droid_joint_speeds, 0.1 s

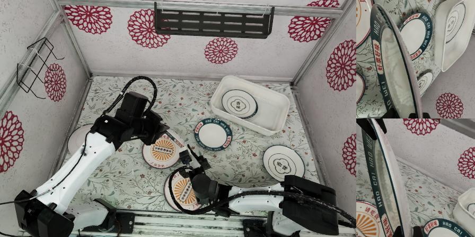R joints 74 91 34 47 56 -12, 231 18 183, 94 32 -7, 32 -88 34, 6. L joints -25 73 69 -44 21 -85, 277 101 244, 41 -60 -68, 59 -39 70, 5. Camera -117 49 900, 56 1 -83, 5 -100 2

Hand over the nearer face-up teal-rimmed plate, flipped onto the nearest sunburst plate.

[0.04, -0.04, -0.05, 0.03, 0.06, 0.00, 0.59, 0.00, 0.00, 0.00, 0.00, 0.00, 0.01, 1.00]
